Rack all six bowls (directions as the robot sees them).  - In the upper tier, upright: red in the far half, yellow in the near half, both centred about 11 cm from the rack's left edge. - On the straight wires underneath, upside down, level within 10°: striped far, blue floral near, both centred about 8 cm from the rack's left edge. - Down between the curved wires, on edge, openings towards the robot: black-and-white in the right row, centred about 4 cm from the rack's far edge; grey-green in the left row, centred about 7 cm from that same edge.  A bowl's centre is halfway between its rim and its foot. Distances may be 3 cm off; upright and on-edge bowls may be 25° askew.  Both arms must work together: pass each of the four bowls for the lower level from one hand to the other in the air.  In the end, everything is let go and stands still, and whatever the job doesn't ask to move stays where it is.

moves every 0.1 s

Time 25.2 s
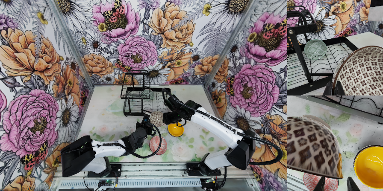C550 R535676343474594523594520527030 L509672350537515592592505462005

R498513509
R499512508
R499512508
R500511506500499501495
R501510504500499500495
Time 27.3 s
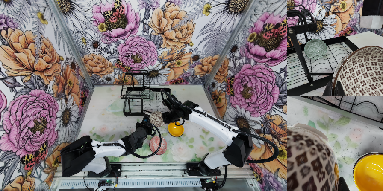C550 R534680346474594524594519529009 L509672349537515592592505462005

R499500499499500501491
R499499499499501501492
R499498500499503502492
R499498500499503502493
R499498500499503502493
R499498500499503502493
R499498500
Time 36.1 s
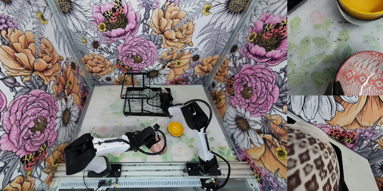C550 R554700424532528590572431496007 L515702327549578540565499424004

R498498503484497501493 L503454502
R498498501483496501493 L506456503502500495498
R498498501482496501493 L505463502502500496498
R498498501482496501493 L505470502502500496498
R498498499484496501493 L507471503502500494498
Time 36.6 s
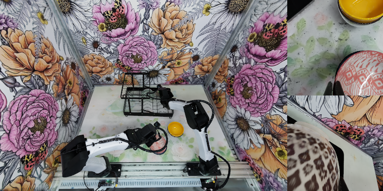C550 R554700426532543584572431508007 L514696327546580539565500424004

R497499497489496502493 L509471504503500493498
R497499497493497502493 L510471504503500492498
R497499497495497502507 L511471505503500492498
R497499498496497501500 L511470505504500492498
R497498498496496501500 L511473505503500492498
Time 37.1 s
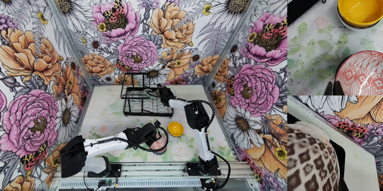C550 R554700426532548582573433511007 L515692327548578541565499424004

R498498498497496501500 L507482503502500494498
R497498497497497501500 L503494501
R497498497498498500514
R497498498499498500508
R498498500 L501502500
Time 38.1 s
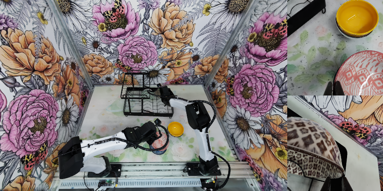C550 R553700426529551581573434516017 L517688328551575542565498424004

R501500501501501500508 L499503499
R501500501501501500505 L499503499
L499503499
L499503500
L499503500
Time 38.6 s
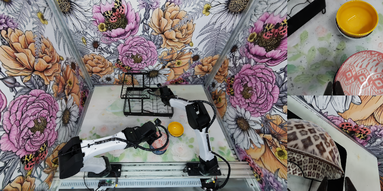C550 R553699426528551581574434516023 L517688328551575542565498424004

R500497496 L499503500
R499494493 L499503499
R498489488 L499503499
R498487485 L499503499
R496489483 L499502500
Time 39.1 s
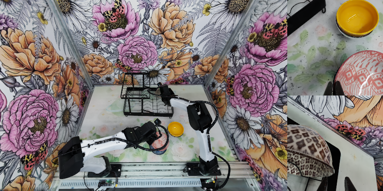C550 R553694425528548583574434513023 L517689328551575542565498424004

R496495483
R498501484496501498500
R501505486496501498500
R501506487496501498500
R501505487496501498500
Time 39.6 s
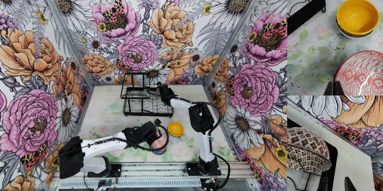C550 R551690422528548583574434513023 L517689328551575542565498424004

R500502487496501498500
R499502487496501499500
R500504489496501499500
R501507491496501499500
R502510492496501498500
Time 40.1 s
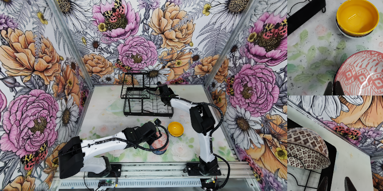C550 R551688420528548583574434513023 L517689328551575542565498424004

R502510493496500498500
R502510493496500498500
R501508494497500498500
R500504496
R500501498
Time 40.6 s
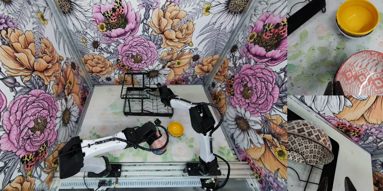C550 R551691419529550581573433515023 L517689328551575542565498424004

hold
hold
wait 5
R506498493499500503500 L499496502500499500498
R511496486498499506500 L498491505500497499498
R521491471495498511500 L495477513501492498498
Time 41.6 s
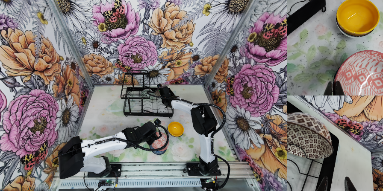C550 R553690414529552580574434516023 L516689328550576541565498424004

R526486462494496516500 L493463520502488496498
R535484453492497520500 L492446530503483493498
R536485448490497522500 L489437536504479491498
R535490444488497523507 L484432541504475491498
R533495441487497523507 L480432543504473491498
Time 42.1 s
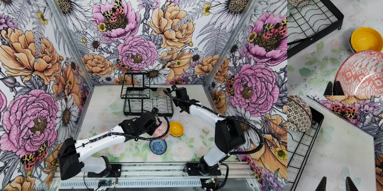C550 R571679394517561577587453518028 L514671339547570553579494439004

R533499438486498523507 L478433547504470491498
R532500436485500523500 L476437549503468492498
R531500436485502524500 L474442552503466492498
R530501436485503524500 L471443554504465491498
R526504440486504524500 L468448557506464491498
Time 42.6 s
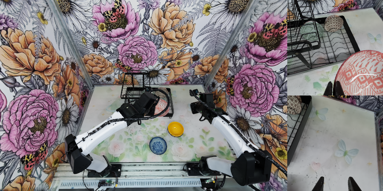C550 R590671370507569572597479512033 L509647360532563571594486470004

R521507444486505523500 L465451560507463491498
R509510459488502519500 L463461563508462491498
R500512472489499515500 L461468565508461492498
R492515486491496511500 L457480566509460493498
R491514493493496508500 L455489566510460495498
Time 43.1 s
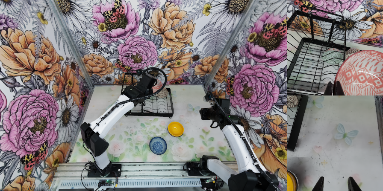C550 R597670357501575566600494505032 L499638387503555583597478512004

R491511498495496506500 L451501564510461497498
R492509499496497505500 L450508562510463499498
R493508500496497504500 L451512555510466501498
R493508500496497504500 L454512549511469502498
R495507501497497504500 L460516539507475503498
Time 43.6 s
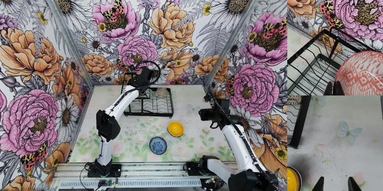C550 R596671356497576565600498507033 L485646411471549582585474546004

R496506501497498503500 L464521533504479503497
R498503501 L474520522499485501498
L483519513496490500497
L490513504496493499498
R501498501 L493508499497496498498
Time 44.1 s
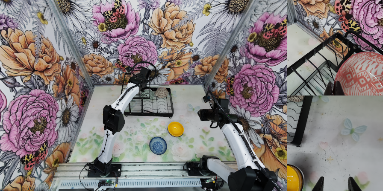C550 R595673356494578563600500508033 L477656420459551575578477558004

R501498501 L495504497498497498498
R501498501 L496503497
R501498501 L498503497
R501498501 L498503498
R501498501 L498503498
R501498501 L498502497
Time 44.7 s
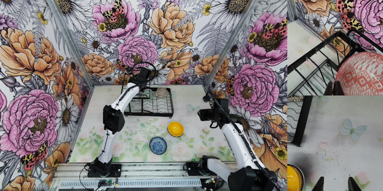C550 R595673356494578562600501508033 L477657420460552575577476559004

R501498501 L498503497499499501514
R501498501 L498503497499499501505
R501498501 L497503498
R501498501 L496503496
R500498501 L497503496
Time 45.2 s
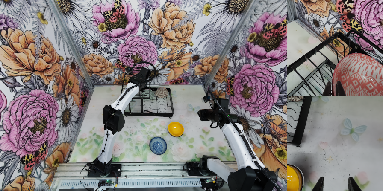C550 R595673356495578562600500508033 L477657420459552575577475559006

R500497501 L498503496
R500498501 L498501497
R500498501 L497500497498499501515
L497500497498499501515
L498499498499500501509
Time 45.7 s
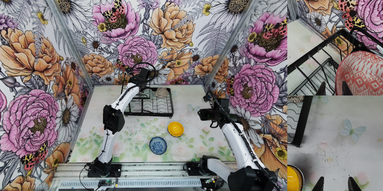C550 R595673357495578563600500508033 L476658419458553574577477560020

L500497500
L500497501
L500497501
L501495499
L502494498502500501500
L505483491505500502500
L508473485508500504500
L516466476508504505500
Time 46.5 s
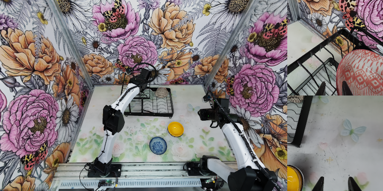C550 R595673357495578563600500508033 L478657417458552574577478559020

L523460472507508506500
L531464468502516506500
L536470467498522507500
L544482464493528508500
L553490462490534508500
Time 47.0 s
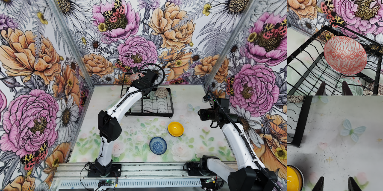C550 R595673357495578563600500508033 L491645404472550582590484540020

L560500460489538509507
L562509459488540509507
L563516459488541509506
L563519461489542508500
L563524461490543507505
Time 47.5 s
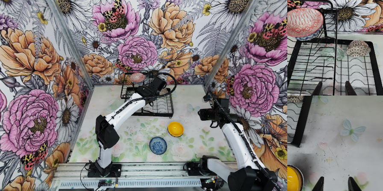C550 R595673357495578563600500508033 L513650388504562578600498496029

L564527461491543505500
L564530462492543503505
L564531462493543502500
L562535462493543500500
L561539463494542498500
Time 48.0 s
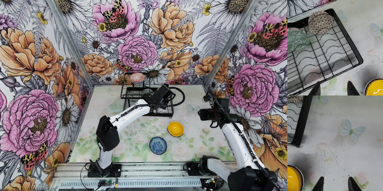C550 R595673357495578563600500508033 L532665373533574558586501449033

L558546464493542497500
L556552465493541496500
L552554469493538495500
L547555471494536494500
L539542476495529494500
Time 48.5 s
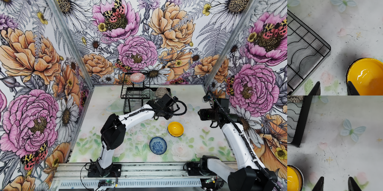C550 R595673357495578563600500508033 L546684361552580531558493419033

L532530480497523493500
L524514487499516493500
L518507491500511494500
L514506494500508495500
L511507495500506496500
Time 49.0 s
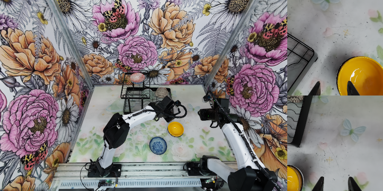C550 R595673357495578563600500508033 L550688359559578523547490412033

L510508495500505497500
L509509496499504498500
L508508496499504498500
L506506497
L503502498
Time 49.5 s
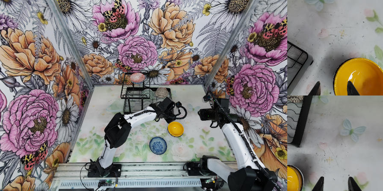C550 R595673357495578563600500508033 L553690357561577520543489411033

hold
hold
hold
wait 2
L499510499498499500500
L500519498496499499500
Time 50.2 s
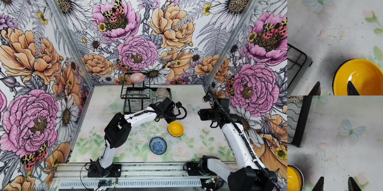C550 R595673357495578563600500508033 L553691357562576519543488410033

L501529496496499499500
L502533497496499499500
L503530498498499498495
L505523499499498498495
L506511501500498497493
